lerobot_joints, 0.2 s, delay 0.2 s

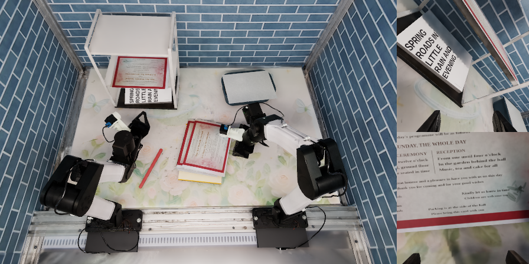R joints 18 94 54 -39 -15 -53, 287 -170 53, 11 31 -94, 95 -31 1, 80. L joints -17 87 16 60 -10 -56, 372 222 139, 98 -13 -18, 7 -60 79, 52. Camera -123 17 963, 46 -3 -89, -2 -100 2
{"right_j1.pos": 18.3, "right_j2.pos": 93.8, "right_j3.pos": 54.3, "right_j4.pos": -38.6, "right_j5.pos": -14.9, "right_j6.pos": -52.9, "right_grip.pos": 86, "left_j1.pos": -16.9, "left_j2.pos": 86.8, "left_j3.pos": 16.3, "left_j4.pos": 60.0, "left_j5.pos": -9.6, "left_j6.pos": -55.5, "left_grip.pos": 56}

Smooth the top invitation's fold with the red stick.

{"right_j1.pos": 21.4, "right_j2.pos": 98.6, "right_j3.pos": 53.6, "right_j4.pos": -35.1, "right_j5.pos": -14.7, "right_j6.pos": -53.8, "right_grip.pos": 86, "left_j1.pos": -14.2, "left_j2.pos": 95.2, "left_j3.pos": 24.9, "left_j4.pos": 68.1, "left_j5.pos": -10.4, "left_j6.pos": -75.4, "left_grip.pos": 57}
